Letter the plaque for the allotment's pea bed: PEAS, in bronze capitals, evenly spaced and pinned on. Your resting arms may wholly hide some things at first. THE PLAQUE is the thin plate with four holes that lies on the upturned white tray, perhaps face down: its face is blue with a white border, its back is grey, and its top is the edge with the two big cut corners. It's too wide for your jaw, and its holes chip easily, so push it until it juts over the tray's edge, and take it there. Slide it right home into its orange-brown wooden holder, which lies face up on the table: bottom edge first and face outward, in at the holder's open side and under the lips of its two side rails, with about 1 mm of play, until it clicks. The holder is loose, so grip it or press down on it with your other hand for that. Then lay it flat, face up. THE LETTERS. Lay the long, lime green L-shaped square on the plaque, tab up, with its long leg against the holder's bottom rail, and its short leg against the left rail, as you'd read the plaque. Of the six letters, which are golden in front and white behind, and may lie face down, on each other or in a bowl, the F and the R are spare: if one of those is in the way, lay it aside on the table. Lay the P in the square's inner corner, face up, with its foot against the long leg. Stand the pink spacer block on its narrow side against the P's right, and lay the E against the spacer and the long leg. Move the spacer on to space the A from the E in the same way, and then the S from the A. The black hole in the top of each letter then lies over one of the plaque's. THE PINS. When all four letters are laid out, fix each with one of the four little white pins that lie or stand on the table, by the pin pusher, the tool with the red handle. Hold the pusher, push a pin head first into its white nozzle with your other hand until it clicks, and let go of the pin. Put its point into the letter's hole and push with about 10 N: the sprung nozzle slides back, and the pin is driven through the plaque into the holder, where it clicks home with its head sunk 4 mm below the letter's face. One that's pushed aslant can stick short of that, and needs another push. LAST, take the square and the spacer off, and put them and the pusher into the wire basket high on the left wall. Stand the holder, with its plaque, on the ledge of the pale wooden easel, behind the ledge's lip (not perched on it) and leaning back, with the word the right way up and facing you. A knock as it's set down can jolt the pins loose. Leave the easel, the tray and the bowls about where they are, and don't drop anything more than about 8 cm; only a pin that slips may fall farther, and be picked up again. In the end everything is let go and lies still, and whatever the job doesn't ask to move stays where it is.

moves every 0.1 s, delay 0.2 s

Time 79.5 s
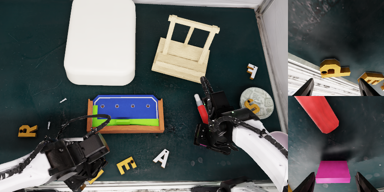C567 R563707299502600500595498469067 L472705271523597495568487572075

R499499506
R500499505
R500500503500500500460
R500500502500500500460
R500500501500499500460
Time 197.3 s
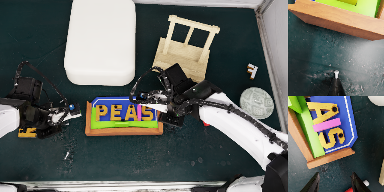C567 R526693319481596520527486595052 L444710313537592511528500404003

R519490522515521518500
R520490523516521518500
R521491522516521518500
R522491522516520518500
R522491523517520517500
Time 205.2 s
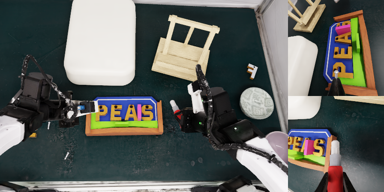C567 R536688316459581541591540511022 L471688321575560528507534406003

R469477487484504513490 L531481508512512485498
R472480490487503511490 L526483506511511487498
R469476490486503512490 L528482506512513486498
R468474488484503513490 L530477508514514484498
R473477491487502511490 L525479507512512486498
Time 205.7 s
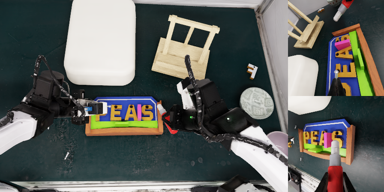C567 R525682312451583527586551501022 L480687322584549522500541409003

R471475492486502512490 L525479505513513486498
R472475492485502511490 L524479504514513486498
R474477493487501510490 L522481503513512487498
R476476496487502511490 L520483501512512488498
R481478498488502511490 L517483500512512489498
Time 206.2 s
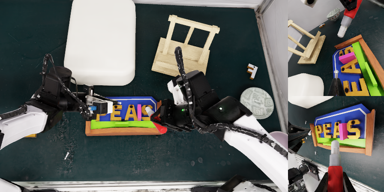C567 R516675309443581513581558488022 L489685325592536515494551414003

R482479500488502510490 L516484500511512489498
R484480501490501509490 L514486499510511490498
R488483500493501508490 L509488497509508492498
R492487500496500506490 L509488495509508493498
R495490499498500505490 L509488494509508493498
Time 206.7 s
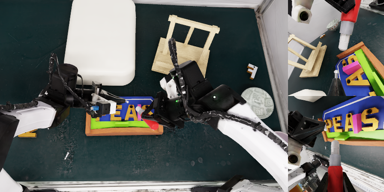C567 R509670309437578503575562478022 L494683326596527507490558419003

R496490501500500504490 L510491493508509493498
R497490502500501504490 L510492493508509492498
R497490502501501503490 L509491493509509492498
R497491502501501503490 L507491494508508493498
R498493502 L505490496507506494498
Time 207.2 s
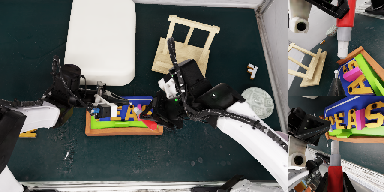C567 R508669308435576500574563476022 L497682324598522501487562423003

R499495502 L503491498506504496498
R499496502 L502492498505503497498
R499496502 L502494498504503497498
R499497502 L502494497503503497498
R500497501 L501495498503502498498
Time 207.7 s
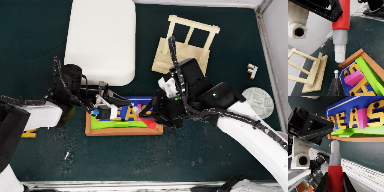C567 R508668309434575500573564475022 L499681323598519499486566426003

R500498501 L501497499
hold
hold
hold
hold
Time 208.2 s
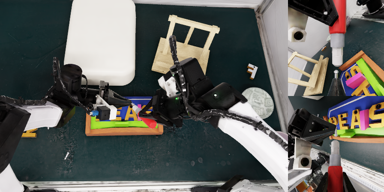C567 R508667309433575501572565476022 L499680323599517497486568428003

hold
L500500499
L500499498
L500498496
L499497495
L499497496
L498497497
L498497497
L498497497
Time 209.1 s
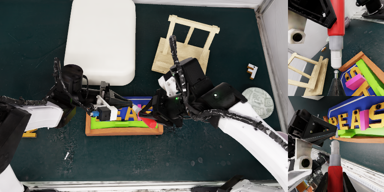C567 R508667309433575501572565476023 L500680322599517496485568428003

L499496496
L500494494
L500493494
L501495495
L500497497
L500499498498498501498
L500499497
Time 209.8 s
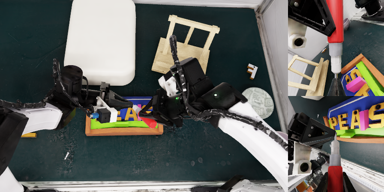C567 R508667309433575501572565476023 L500678320599516496486569429003

L500499497
L500499497
L500499498
L500499498
hold
hold
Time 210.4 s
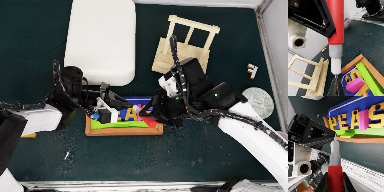C567 R508667309433575501572565476023 L500677320599517497486569429003

hold
hold
hold
L501498498
L502496496
L503494495
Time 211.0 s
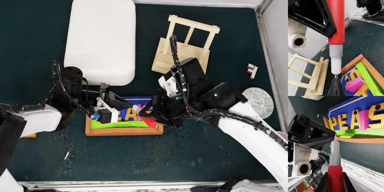C567 R508667309433575501572565476023 L500678320598517498486568428003

L505493494501501499498
L504494496
L503495497
L503494497502502499498
L503494497503502499498
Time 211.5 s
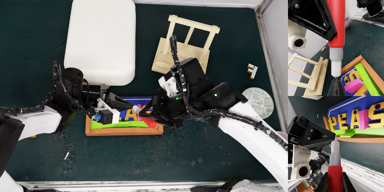C567 R508667309434575501572565476023 L501677319598518498486567427003

L503494497503502498498
L503494497503502498498
L503494498503502498498
L503495498503502498498
L502495498503502498498
L502495498503502498498
L502495498503502498498
L502495498503502498498
L502495498503502498498
L502496498502502498498
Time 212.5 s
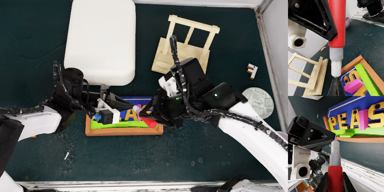C567 R508667309434575501572565476023 L501677319598518499487567427003

L502496498
L502497498
L501497498
R499502501 L501498498
R499502501 L501498498
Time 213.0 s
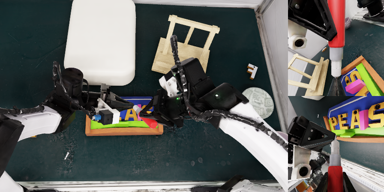C567 R508667309433575501572565476023 L501676319598518499487568428003

R499502501 L501499498
R499503501 L501499498
R499503501 L501499498
R499503501 L501499498
R499503501
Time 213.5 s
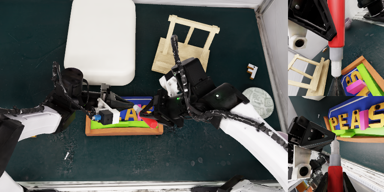C567 R508666309433574502572565476023 L501676319598517499487569429003

R499503501
R499503501
R499503501
R499503501
R499503501 L500500499500500500540
R499504501 L500499500500500500540
R499503501 L499502503499498501527
R501502498 L492510515495491504500
R501501496 L489515521494488506500
R502501496 L488517523492487507500
R502501496 L479522528492486508500
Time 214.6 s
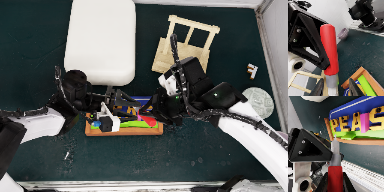C567 R508667310433574503572566476023 L505671313599511488484575436042

R501501496 L472526532492487508500
R501501497 L469529530493489507500
R501501497 L470531524493492507500
R502499508493504499490 L475523517488489510483
R502498519488509499490 L479515513483485513483
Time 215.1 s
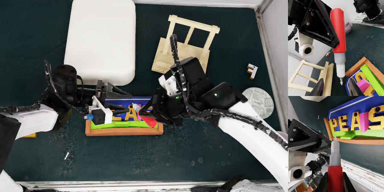C567 R508667310433575502572565476023 L497672320599512495488575435042

R502497532483512498490 L477511511480481515490
R504497540482515499490 L473510513480477516500
R505498538480516499490 L467521516477475518500
R506501533479516499490 L464532516474474520500
R506502527478516499490 L461538515472474520500
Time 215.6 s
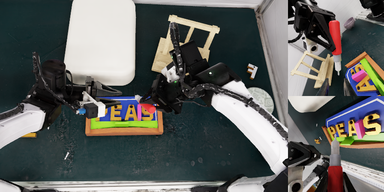C567 R509668320436577499571558459023 L490668322598518505491569428026

R506504523478516499490 L459539514473474520500
R506505516478516499490 L457538513474474520500
R506506510477516499490 L456537512475474520500
R506508503477517498490 L456537511475475519500
R506510499477517498490 L455538509476475519500
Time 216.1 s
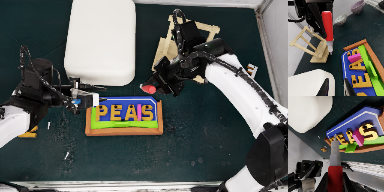C567 R511671332438578493562543435023 L479673327591534522502551414026

R506512493477518498490 L454539508475475519500
R506515490476518499490 L453539506476475519500
R507522487475518498490 L452538505476476519500
R506528485475519498490 L451538504476476519500
R504521490482514499490 L451539502476476519500
